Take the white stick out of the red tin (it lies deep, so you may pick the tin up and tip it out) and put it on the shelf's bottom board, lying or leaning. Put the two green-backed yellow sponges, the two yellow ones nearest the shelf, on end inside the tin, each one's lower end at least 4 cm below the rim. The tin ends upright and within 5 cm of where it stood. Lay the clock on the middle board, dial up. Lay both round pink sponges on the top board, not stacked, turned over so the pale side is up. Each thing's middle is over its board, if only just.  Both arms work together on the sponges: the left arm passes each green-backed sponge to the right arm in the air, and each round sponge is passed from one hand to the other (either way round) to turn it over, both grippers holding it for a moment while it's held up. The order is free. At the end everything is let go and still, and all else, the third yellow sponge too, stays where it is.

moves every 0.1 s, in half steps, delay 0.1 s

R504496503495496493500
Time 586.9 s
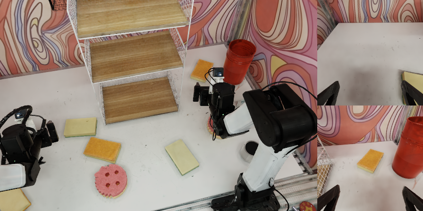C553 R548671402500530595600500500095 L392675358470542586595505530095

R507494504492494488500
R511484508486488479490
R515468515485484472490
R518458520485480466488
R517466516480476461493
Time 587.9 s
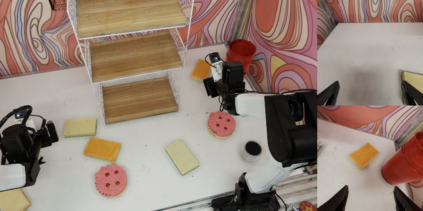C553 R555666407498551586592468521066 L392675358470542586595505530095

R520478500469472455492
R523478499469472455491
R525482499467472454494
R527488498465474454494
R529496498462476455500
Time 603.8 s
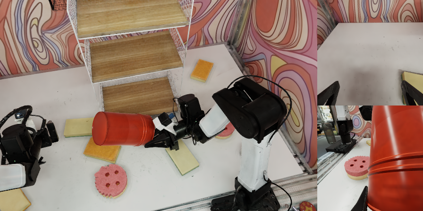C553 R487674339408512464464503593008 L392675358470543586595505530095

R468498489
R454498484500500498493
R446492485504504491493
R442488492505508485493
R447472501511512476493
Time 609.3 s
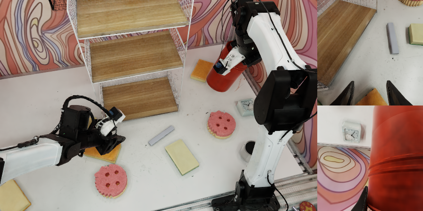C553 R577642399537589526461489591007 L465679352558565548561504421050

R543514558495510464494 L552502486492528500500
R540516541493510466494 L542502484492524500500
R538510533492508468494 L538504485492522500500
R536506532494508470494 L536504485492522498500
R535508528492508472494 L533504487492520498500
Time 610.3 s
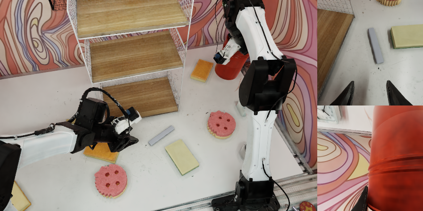C553 R583644417554580526464494593007 L478680351565568532543501410050

R528514512491506476494 L522500490495514497500
R527514506488506477494 L520500492495512497500
R524512501490506480494 L516500491496510497500
R523508497492506482494 L514500491496508497500
R522508492492506482494 L512500490496508497500
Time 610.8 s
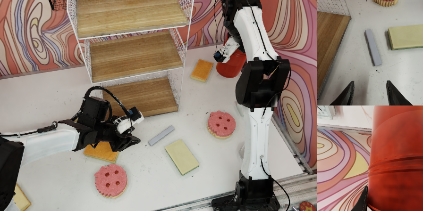C553 R584645421556578526464495593007 L480680350567569529540500409050

R522508492492504482494 L512500492496508497500
R522508494492504482494 L510500492496506497500
R520510494491504484494 L509500494496506499500
R515510495493504486494 L507498495
R511506496494502491494 L505498497
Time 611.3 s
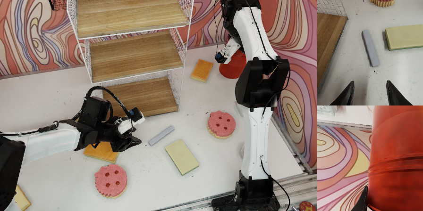C553 R585646420561576524465499594007 L481680350568569527538499407050

R507498497
R502494498
R500494500
R500494502
R498494502
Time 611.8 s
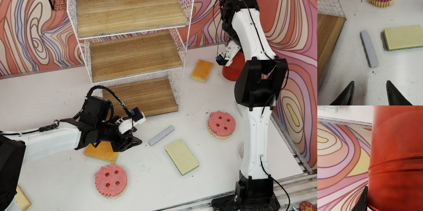C553 R587647420564574521466502594007 L481680349568569525537498407050

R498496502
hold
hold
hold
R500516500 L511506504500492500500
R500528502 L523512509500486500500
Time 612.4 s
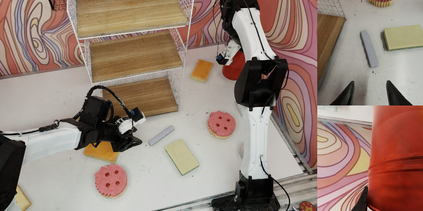C553 R587646420563574522466502594007 L481680349568569525537498407050

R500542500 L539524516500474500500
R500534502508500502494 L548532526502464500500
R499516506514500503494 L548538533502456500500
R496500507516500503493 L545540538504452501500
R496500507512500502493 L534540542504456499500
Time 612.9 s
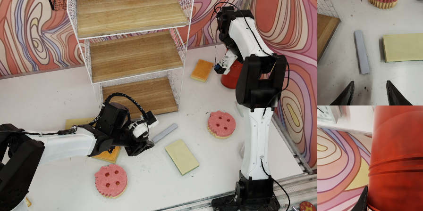C553 R587657419564574519466506594008 L492686349565570531546497411050

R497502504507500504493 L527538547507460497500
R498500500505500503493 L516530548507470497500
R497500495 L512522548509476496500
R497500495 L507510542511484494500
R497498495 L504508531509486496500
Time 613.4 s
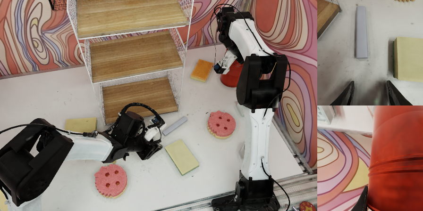C553 R587658420564574521467502594008 L497695352559571539558497419050

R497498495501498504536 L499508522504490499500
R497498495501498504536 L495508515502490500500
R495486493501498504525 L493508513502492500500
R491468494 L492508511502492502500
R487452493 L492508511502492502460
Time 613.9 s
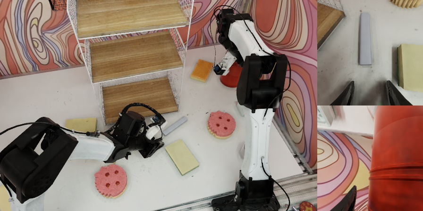C553 R587659420564574521466502594042 L499695354559569542559498419050

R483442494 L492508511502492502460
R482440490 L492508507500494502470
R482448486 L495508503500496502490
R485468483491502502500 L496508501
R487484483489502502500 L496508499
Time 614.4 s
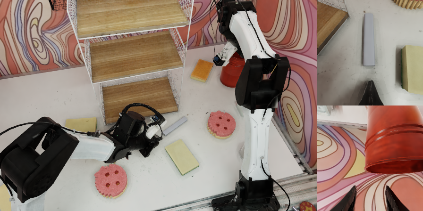C553 R584647421563573526465497594042 L498695356558568544561499421000

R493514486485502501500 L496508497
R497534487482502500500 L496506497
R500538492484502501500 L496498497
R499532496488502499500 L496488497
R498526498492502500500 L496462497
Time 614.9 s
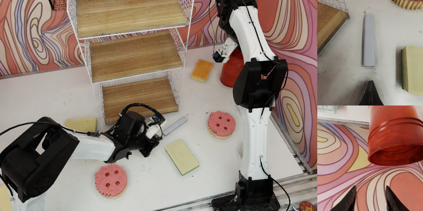C553 R583642419563573525465497594042 L498695356558568544561499421000

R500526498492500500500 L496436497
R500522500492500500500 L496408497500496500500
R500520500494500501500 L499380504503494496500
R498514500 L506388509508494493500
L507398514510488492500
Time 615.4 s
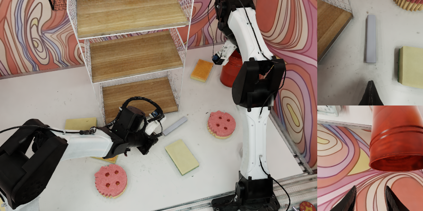C553 R583645419563574522466501594042 L497689355554572543564498423000

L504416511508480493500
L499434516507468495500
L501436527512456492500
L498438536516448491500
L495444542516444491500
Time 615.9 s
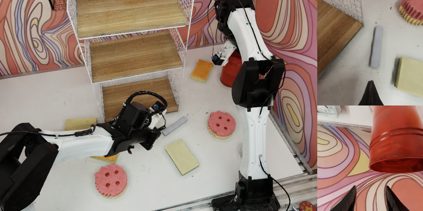C553 R583646419563574522466501594042 L497683357548573550573500431000

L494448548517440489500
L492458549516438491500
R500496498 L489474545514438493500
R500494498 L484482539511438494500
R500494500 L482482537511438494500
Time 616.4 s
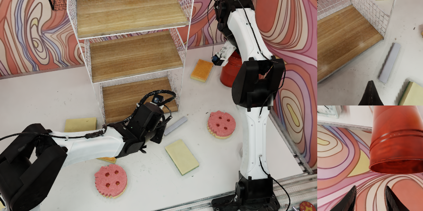C553 R583646419563575522466501594042 L497679363529568568591502459000

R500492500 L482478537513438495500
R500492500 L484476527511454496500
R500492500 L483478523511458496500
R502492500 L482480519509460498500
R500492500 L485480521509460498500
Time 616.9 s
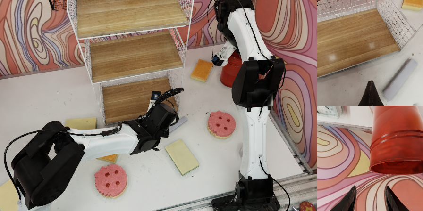C553 R583646419563575522466502594042 L496680369507565576599503489000

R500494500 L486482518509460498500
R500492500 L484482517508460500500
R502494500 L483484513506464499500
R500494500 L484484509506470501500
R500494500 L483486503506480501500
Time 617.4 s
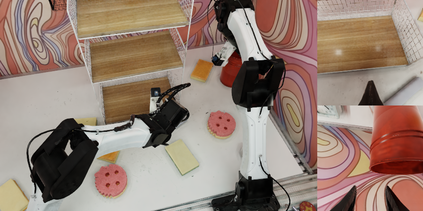C553 R583646419563575522466502594042 L496680373489562577599501513000

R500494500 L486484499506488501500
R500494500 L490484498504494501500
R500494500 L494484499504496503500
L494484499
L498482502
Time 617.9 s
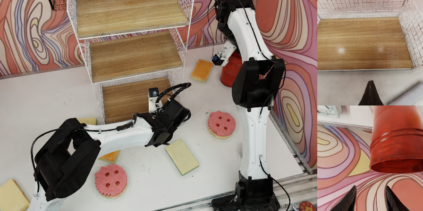C553 R583646419563575522466501594042 L494680373484562577598501519000

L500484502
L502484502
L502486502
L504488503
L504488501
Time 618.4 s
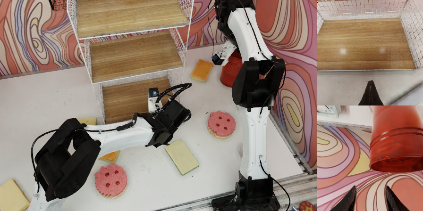C553 R583645419563574522466501594042 L493680373482561577598503520000

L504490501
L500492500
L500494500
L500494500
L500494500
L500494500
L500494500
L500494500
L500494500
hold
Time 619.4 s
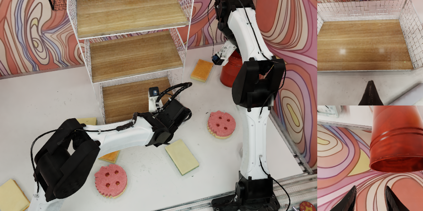C553 R583645419563574522466501594042 L494679373483561578598502520000

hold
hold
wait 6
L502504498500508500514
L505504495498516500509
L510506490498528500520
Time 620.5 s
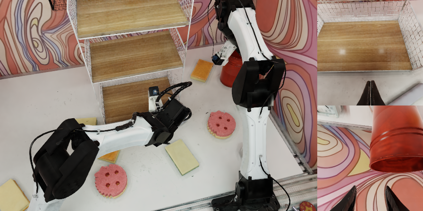C553 R583645419563574522466501594042 L494678373484560578598502519007

L517506489496536499512
L524504491496546497523
L533502491495552497515
L535502491495556497516
L534502495496558497509
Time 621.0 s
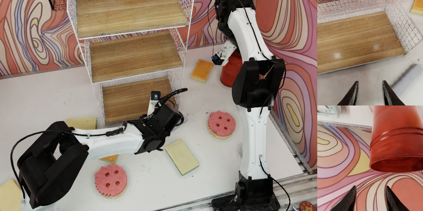C553 R583645419563574522466501594042 L495679369497563578600505500037

L532504492497558495506
L535504491497560495500
L537502489497560495500
L537498487497562495500
L536498485497562495500
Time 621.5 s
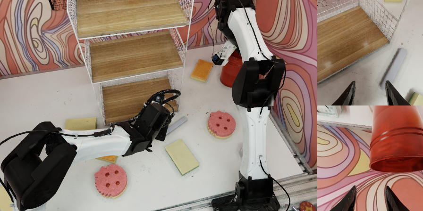C553 R583645419563574522466501594042 L498681366523567570594504465046

L534500483497562495500
L530500486499548496500
L528502485499546496500
L526500483497546493500
L521500486497540493500
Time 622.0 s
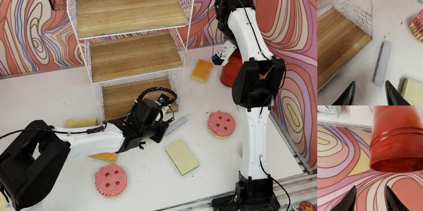C553 R583645419563574522466501594042 L502681363541569559580503440046

L519500486497538493500
L520500484499538496500
L520500484497536495500
L515500487497530495500
L512498492499522496500
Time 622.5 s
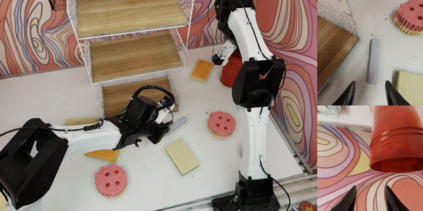C553 R583645419563574522466501594042 L504681361552570549568501426046

L513496497499516494500
L513494499499512494500
L510494500499508494500
L509494504499506494500
L507494506501506494500
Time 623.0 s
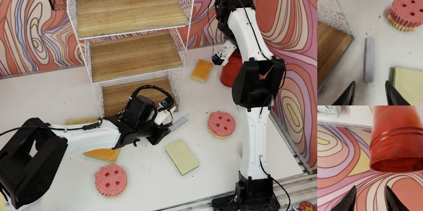C553 R583645419563574522466501594042 L504682360555571545563500422046

L507496506
L505500503
L505500503
L504502503
L502502502
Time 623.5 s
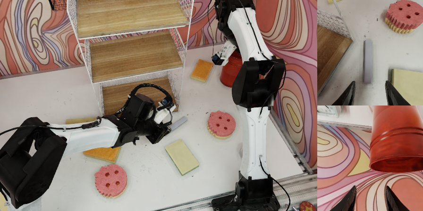C553 R583645419563574522466501594042 L505681360558569543561499421046

L500504502
L500506500
L498508500
L498508500
L498508498
L503520505
L508530510
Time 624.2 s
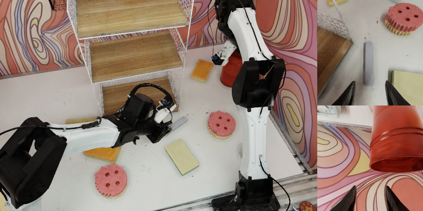C553 R583645419563574522466501594042 L506680361558568544561499421046

L515544517
L518550520
L520550521
L520550521
L519542516
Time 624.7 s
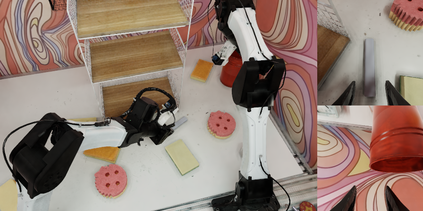C553 R583645419563574522466501594042 L508690364557570543561499421046

L518536514
L514524509
L511516506
L506512501
L502512498
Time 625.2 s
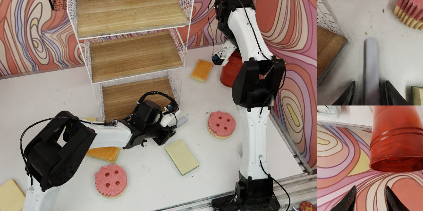C553 R583645419563574522466501594042 L510695367558568544561499421046

L501512496
L501512496
L501512496497498504460
L499512496497498504460
L497514495495498503474
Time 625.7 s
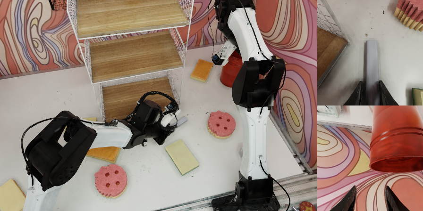C553 R583645419563574522466501594042 L510695367558568545561500421026

L495512495495498503487
L495512495495498503487
L495512495495498503487
L495504495
L495494495
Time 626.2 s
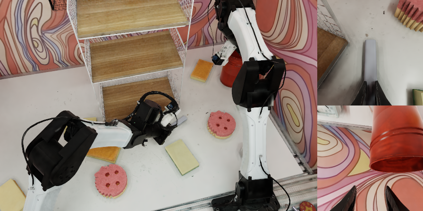C553 R583645419563574522466501594042 L511695367558568545561499421013

L495470493
L497448493
L497412493
L497378493
L499352494505496495490
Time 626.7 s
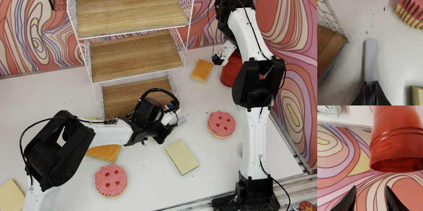C553 R583645419563574522466501594042 L509694366555572542562498422013

L501340494510494492490
L494360480512484490490
L488388469512478490490
L472426459513466488490
L458458458513458488490
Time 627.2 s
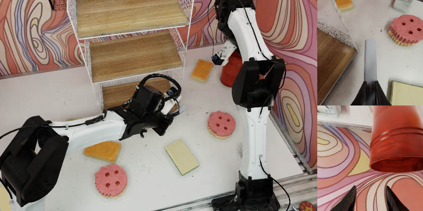C553 R583645419563574522466501594042 L509675365554570547567499425013

L440476475517450487490
L434470494524446485490
L426462523528444481490
L424454541531446480490
L446446544529458480490
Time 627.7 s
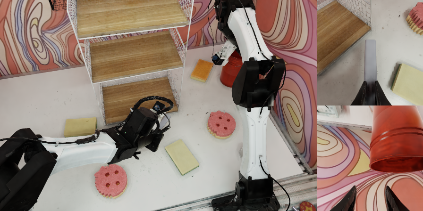C553 R583645419563574522466501594042 L498680356538570560583502445013

L445450548528462481490
L439452555526462481490
L436458554526464485490
L454460542521472488490
L464466533519478490490
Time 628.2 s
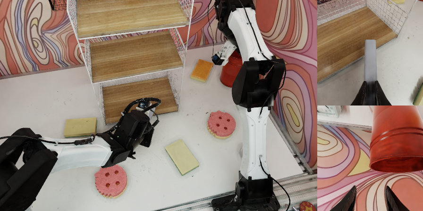C553 R583645419563574522466501594042 L486680363524561575594503467013

L469474530516480491490
L465482529514482493490
L464488527511482494490
L467490522509484494490
L476488517509488494490
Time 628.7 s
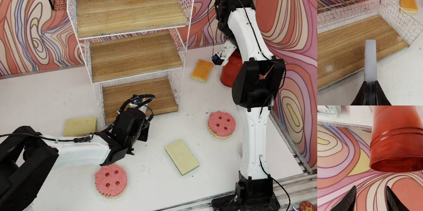C553 R583645419563574522466501594042 L482679367518557580597502476013

L476488515509490496490
L476490515509490496490
L474490517509488496490
L474490515509488496490
L479488512509490496490
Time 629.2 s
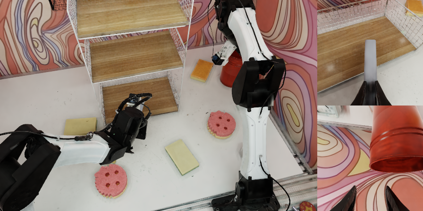C553 R583645419563574522466501594042 L480679369515556582598502481013

L484486509509492498490
L486486507507494497490
L487486505507496497490
L489486506507496497490
L489488504507496497490
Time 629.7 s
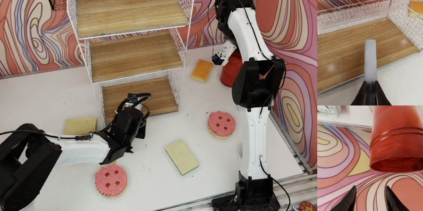C553 R583645419563574522466501594042 L478679370513555583599502483013

L495486505507498497490
L499486504
L500486502
L500490502
L500492500
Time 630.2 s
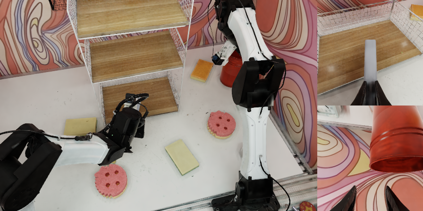C553 R583645419563574522466501594042 L477679371513553584599501484013

L500492500
L500492500
L502492498
L502494500
hold
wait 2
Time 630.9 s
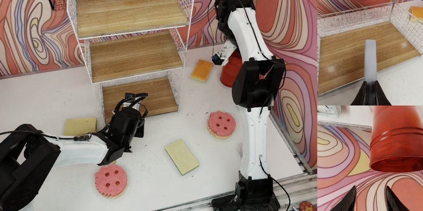C553 R583645419563574522466501594042 L477678371513552584599501485013

L503508515
L506516532
L510528557
L518542577
L521556576
L520560568496504501490
L520556551496506499490
